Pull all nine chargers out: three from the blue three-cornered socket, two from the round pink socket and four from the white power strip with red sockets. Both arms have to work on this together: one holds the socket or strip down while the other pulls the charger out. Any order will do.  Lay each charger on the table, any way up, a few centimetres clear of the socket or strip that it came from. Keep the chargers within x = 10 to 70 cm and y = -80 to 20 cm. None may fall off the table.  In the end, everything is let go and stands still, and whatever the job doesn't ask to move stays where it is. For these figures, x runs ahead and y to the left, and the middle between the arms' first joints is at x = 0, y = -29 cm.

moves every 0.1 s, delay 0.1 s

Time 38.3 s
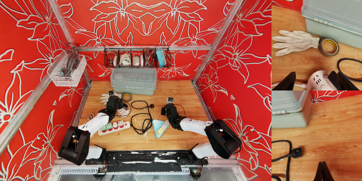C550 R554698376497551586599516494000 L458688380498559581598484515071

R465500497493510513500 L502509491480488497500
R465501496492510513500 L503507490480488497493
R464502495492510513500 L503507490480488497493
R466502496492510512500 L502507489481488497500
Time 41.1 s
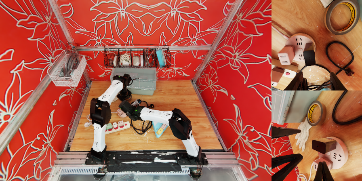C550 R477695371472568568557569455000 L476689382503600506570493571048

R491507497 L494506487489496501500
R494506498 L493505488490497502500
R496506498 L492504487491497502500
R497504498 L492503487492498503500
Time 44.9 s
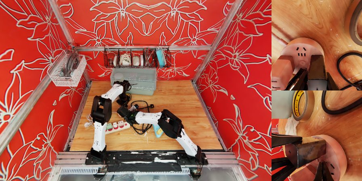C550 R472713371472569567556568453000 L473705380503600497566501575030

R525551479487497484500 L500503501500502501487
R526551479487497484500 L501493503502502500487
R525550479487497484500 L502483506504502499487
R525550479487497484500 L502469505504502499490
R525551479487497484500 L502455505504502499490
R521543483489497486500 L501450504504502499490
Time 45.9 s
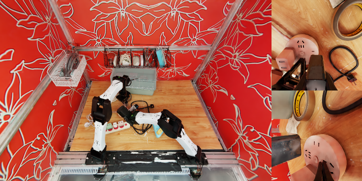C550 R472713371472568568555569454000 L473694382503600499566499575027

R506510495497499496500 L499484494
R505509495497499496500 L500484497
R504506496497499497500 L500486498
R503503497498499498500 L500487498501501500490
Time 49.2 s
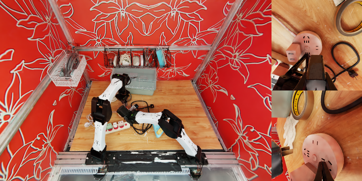C550 R472712370472570566558567453000 L473689380502600496567501574027

R499498501
R499498501
hold
hold
R500491501 L490502504504498505490
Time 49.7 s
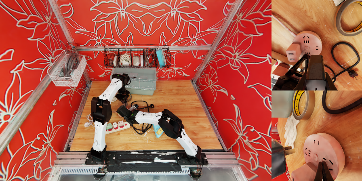C550 R472712371472570566557567453000 L473689380502600496567501574027

R500483501 L480504508507495511490
R500483501500499502500 L468508512510492516490
R500487501499496502500 L461507517515490519490
R499493501497492502500 L457506519518489520490
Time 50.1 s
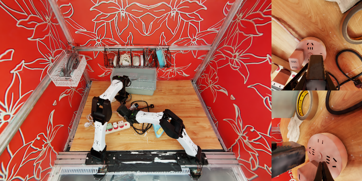C550 R472709371471569566557568454000 L469694380495600497566506575027

R499501500494488502500 L455504521520489521490
R500507500492486503500 L455502523522489521490
R499509499492485503500 L455502524522488521490
R496507497492484504500 L453500523522488522490
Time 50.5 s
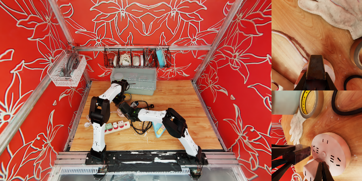C550 R472706372463570561558569456000 L456702382473596506558511581027

R493505496493483505500 L452498522523488522490
R493503495493482506500 L450498520523489522490
R494503496493482506500 L449497518523489522490
R494502496494486504500 L462490518520491517490
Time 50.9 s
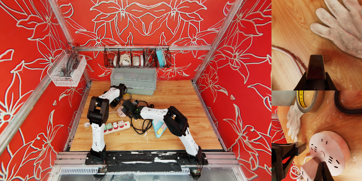C550 R472708372453572551561568460000 L443708385453587514548512587027

R494502495494486504500 L466493516518492515490
R493502494494485505500 L467499513517492515490
R494502495493484505500 L474503509514494512490
R495503497493483506500 L482506507510495507490
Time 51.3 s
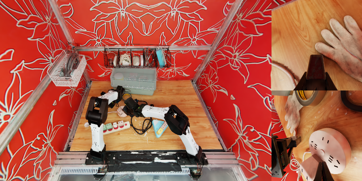C550 R471708371445573541563568463000 L434710387440577523542506590027

R495503498492483506500 L490507505506496503490
R493504496492482506500 L494508503504497501490
R492505495492482505500 L495507501502497500525
R492510494491482504500 L496506500502498500525
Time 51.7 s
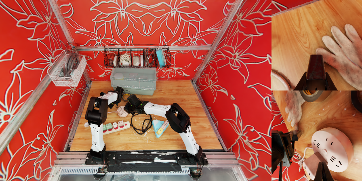C550 R471706373436571530563571468000 L431710389436573526540503592030

R494517493490481503500 L501496497498500495518
R497523492489481502500 L506485495495502491500
R499525491488481501500 L515479491492504486500
R499523490488481502500 L523471488491506483500
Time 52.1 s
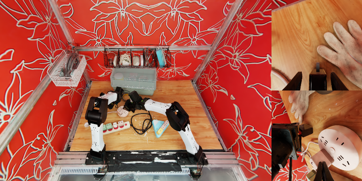C550 R469704374429568517563573475000 L432711388440577523541504591050

R497520490489482503500 L529471484490507481500
R497520489489482503500 L531475480488508480500
R498521489490486501500 L532480477486509479500
R499522490491490500500 L532482476486509479500
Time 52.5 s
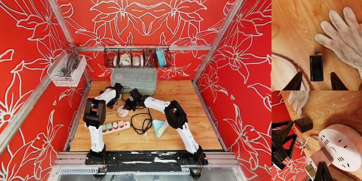C550 R468704374425566503564574480000 L439705385456588519546504589050

R501522490492493499500 L532480475486510479496
R501520492493495499500 L532477476487510478500
R501519494494496499500 L533475475488510478500
R500519496495497499500 L532474475488509479500
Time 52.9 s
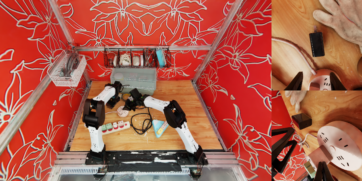C550 R468705372424565498565574481000 L447702380474596510553506584047

R501518497495498499500 L525478479491507484500
R501512497497499499500 L522480481492506486500
R500503498 L520482481493506487500
R499497500 L519482483494506487500
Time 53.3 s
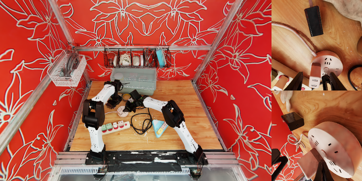C550 R469710371425566493566572479000 L454698375491600501560505580047

R499496501 L516483486495505489500
R499496501 L513486488496504491500
R499497501 L511490490497503492500
R499497501 L510494491498503493500
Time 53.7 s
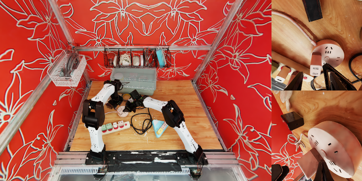C550 R469710371425566493566572479000 L459696372501600494564504577047

R499497501 L509496491498503494500
R499497501 L508498491498503494500
R499497501 L507499491498503495500
R499497501 L506497493499502496500
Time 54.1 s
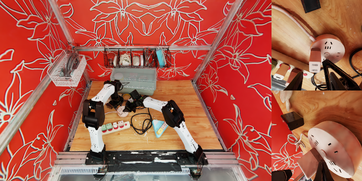C550 R469710371425566493566572479000 L461697370507599491565502576047

R499497501 L504496496
R499497501 L503495497
R500497501 L502495497
R500497501 L502495497
R500498500 L501495497
R500498500 L501495497
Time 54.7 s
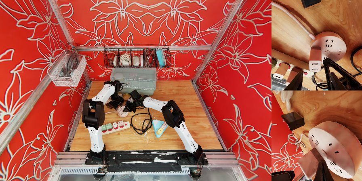C550 R469710371425566493566572479000 L462697369509599489566502575047

R500498500 L501495498
L501496499
hold
hold
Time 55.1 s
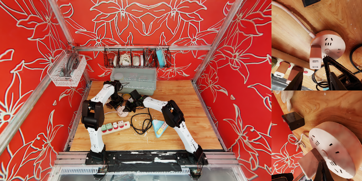C550 R468710371425566493566573479000 L462696369510599491567501575047

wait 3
R501505499 L500504499
R501511499 L500508498499501501500
R506523496497502496500 L500516498
R512534493495502492500 L500522501
R511530494495502493500 L501526504
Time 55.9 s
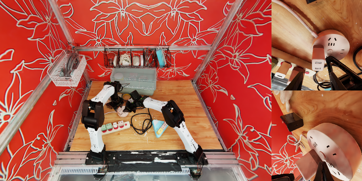C550 R469712371425566494566572479000 L462698367509599488567503574047

R508525495495502494500 L502528507
R507523494495501495500 L502525508503500499500
R507523494495501495500 L502522508
R508523494495501495500 L502517508
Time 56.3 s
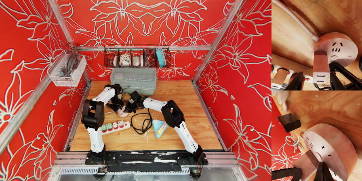C550 R469713371426567494567572479000 L462704366509599488567503574047

R507523494495501495500 L502512508
R513534491493502491500 L501510507501500500465
R518544487491503487500 L501509505500500500465
R522550486489503485500 L501508504500500500481
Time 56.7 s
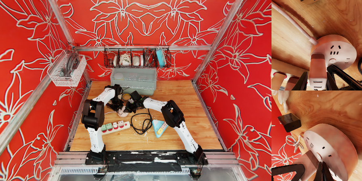C550 R469713371425566494566572479000 L462705367510599491567500574029

R526556484489503483500 L500507502499500501488
R526555485489504483500 L501497503500500500488
R525555484489503483500 L502487505502500499488
R525555484488503482500 L502473504
